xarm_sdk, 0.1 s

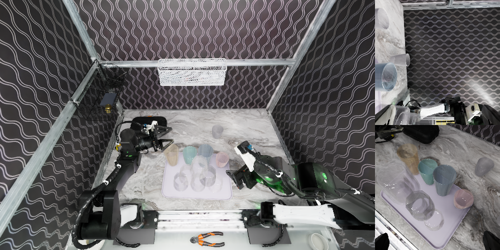R 133 -131 321, 60 46 -66, 60 -80 -1, 93. L 304 141 284, 34 -94 0, 0 0 100, 94. Camera -123 58 881, 63 0 -77, -1 -100 -1
right.set_servo_cartesian([133.0, -130.8, 321.0, -179.2, -48.9, 36.4])
right.set_gripper_position(841)
left.set_servo_cartesian([303.7, 141.4, 283.8, 89.8, -0.2, 20.2])
left.set_gripper_position(847)

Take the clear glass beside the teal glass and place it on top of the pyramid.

right.set_servo_cartesian([137.7, -135.5, 324.3, -179.9, -50.5, 36.4])
right.set_gripper_position(850)
left.set_servo_cartesian([303.7, 141.4, 283.9, 89.8, -0.3, 20.1])
left.set_gripper_position(850)
